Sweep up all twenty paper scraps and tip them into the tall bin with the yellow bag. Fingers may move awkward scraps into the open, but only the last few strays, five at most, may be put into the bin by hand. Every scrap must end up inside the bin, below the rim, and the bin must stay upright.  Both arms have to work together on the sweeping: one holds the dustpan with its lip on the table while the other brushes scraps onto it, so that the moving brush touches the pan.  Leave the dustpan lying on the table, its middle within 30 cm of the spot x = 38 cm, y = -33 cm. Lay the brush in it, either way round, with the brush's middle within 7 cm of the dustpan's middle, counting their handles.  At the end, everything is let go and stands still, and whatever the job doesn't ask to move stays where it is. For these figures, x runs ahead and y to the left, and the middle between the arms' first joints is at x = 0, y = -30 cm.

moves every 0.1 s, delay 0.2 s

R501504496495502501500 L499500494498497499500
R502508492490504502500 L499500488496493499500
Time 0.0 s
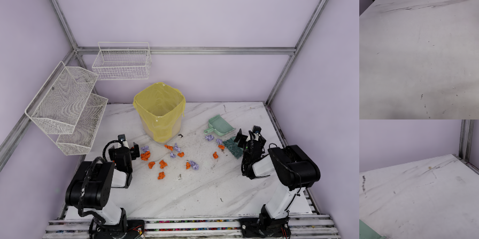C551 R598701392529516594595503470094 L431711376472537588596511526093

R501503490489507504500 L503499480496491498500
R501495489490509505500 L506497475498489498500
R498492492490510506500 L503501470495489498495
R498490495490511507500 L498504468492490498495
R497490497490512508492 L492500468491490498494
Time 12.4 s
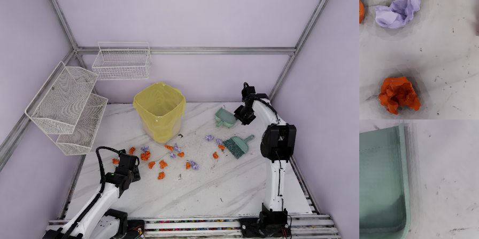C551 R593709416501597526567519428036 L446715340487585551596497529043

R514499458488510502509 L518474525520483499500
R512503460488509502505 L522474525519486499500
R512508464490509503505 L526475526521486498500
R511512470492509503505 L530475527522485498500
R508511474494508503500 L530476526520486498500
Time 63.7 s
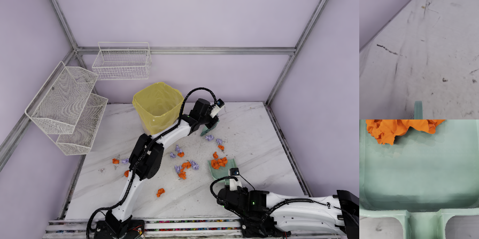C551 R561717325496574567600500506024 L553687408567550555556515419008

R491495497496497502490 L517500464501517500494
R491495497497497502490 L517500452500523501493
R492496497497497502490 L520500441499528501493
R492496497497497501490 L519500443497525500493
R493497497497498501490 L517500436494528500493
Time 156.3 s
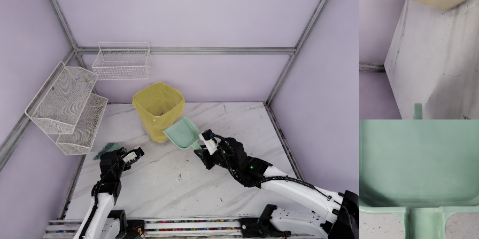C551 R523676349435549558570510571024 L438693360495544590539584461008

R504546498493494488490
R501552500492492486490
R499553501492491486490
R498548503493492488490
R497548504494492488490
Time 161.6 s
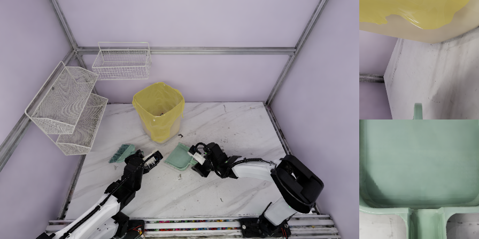C551 R524720353448578536557499582045 L460693355494539592541585466008

R525480479497496496500 L522497494507491497494
R523488484496494496500 L529494495507493497493
R520492488497493496500 L533493495507494497493
R518490495498491498500 L533495495506495498493
R516484501500489500500 L532497494506495499494
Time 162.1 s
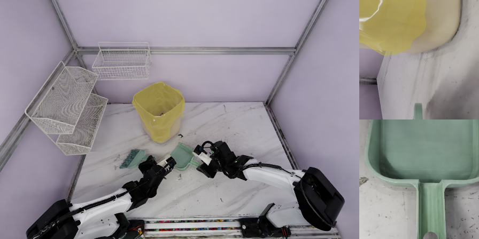C551 R529711348447578535555499584045 L471697352492539592540586467008

R514482505501488501500 L530499494505496500494
R516481512501486501500 L531499495505497501494
R519481516501483501500 L532500495505498502494
R518485516500484501500 L527500496505498503493
R519491516499484500500 L526500496505499502494
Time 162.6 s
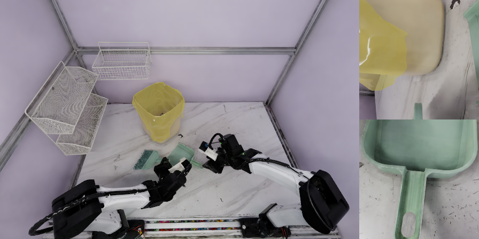C551 R536707350445578529547500588045 L488697349494536593541586470008

R519495515497484500500 L526499497505499502494
R520494518497485500500 L527499497505500502493
R519494521498489501500 L533500498505501502494
R516495519498492501500 L535500498506502503493
R511498509497494501500 L526500499505501503493
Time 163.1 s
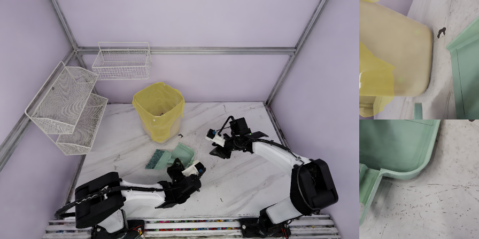C551 R545700366441577524534497594045 L504697348498532595540587471008

R506500499497495501500 L527500500506502504493
R502501492496496501500 L530499502507503504493
R501502490496497501500 L525500501506502505493
R502501492496498501500 L529500502506504504493
R502501493496499501500 L532499503506505503494
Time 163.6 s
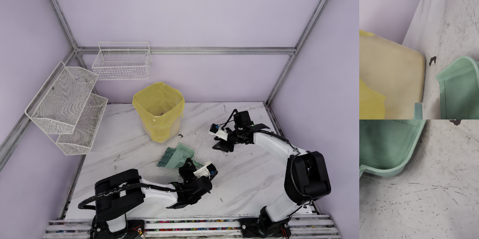C551 R548699371440576522530496595045 L517698349504527596540588474008

R502501493496499501500 L536503506506507503494
R502501495497499500500 L537508506506509503494
R501500497 L528513505505508502494
L519517504504506501494
L511519502503503502494
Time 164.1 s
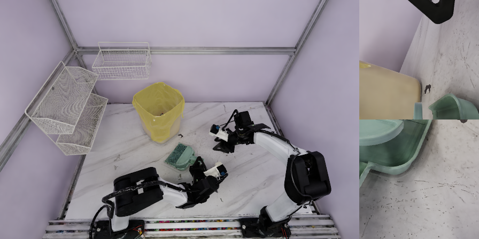C551 R548699370439577519528498596045 L530699352511521597538589476008

L506520500501502504494
L502519499500501505494
L501517499500501505494
L501513499500501504494
L500512498500501504494
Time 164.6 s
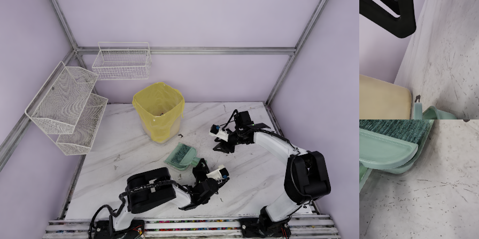C551 R548699369439577518528499596045 L533705352514519597537590477008

L500510498499501504514
L499510498499501504510
L499511498499501505515
L499511498499501505506
L495510491499499505500
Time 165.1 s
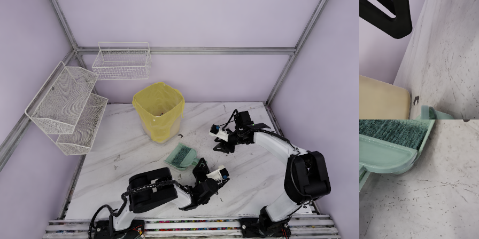C551 R548699369439577518528499596045 L533705352515518597537590477019

L492508484499498505500
L486505474499497505500
L482503465499496505500
L479495460499496504513
L479485462500495503513
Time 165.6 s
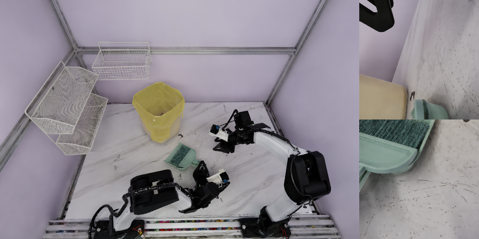C551 R548699369439577518528499596045 L533709348514520597532592476024

L478484466501495503506
L480484475501495502512
L483486482502496502512
L487485488502496501507
L490484490502497500500
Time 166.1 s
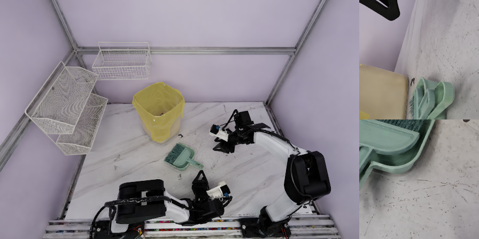C551 R548699369439577518528499596045 L531705334515522596531592474044

L493483492502497499500
L495482493502497498500
L496481494503497498500
L495482494503498498500
L495482493503498498500
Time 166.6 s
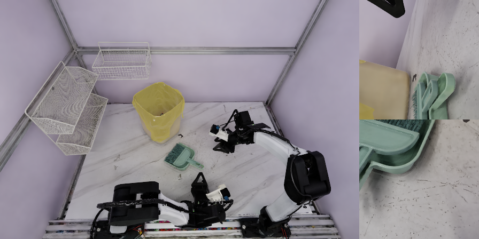C551 R548699369439577518528499596045 L530702330515522596531591474048

L495483495502498498500
L494485496502497499500
L494486498503497499500
L493487499503497499500
L493488499503497499500
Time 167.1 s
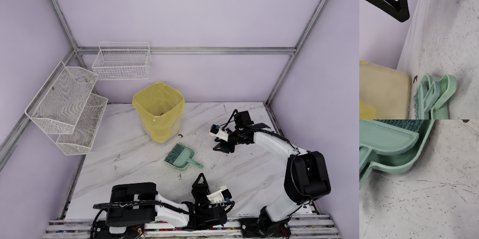C551 R548699369439577519528499596045 L531700328516522596532591474048

L493488499503497499500
L494490499502498500500
L496494500
L498498500
hold
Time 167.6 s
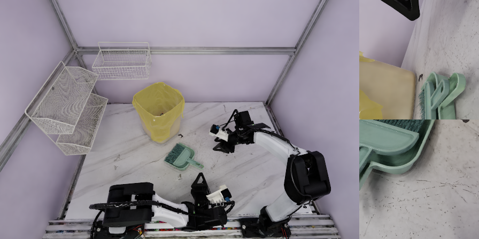C551 R548699369439577519528499596045 L530697328515520597533591476048

hold
hold
hold
hold
hold
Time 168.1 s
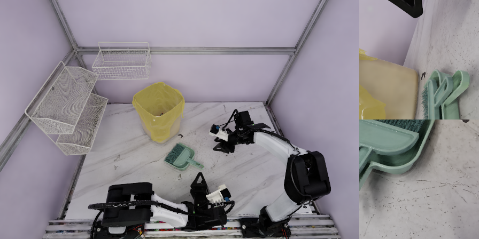C551 R548699369439577519528499596045 L529697328514520597532592477048

hold
hold
hold
hold
hold
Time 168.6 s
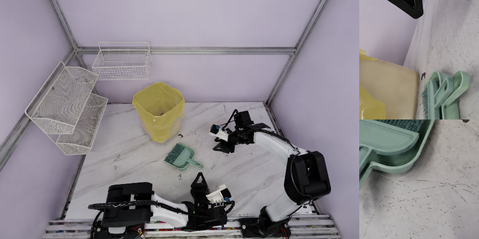C551 R548699369439577519528499596045 L529697328514520597533592477048

hold
hold
hold
hold
hold
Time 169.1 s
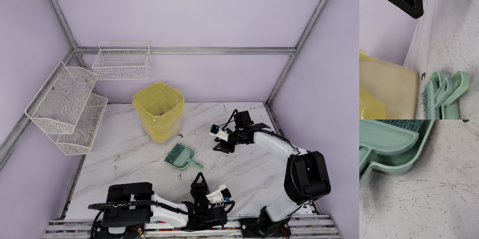C551 R548699369439577519528499596045 L529697328514520597533592477048

done
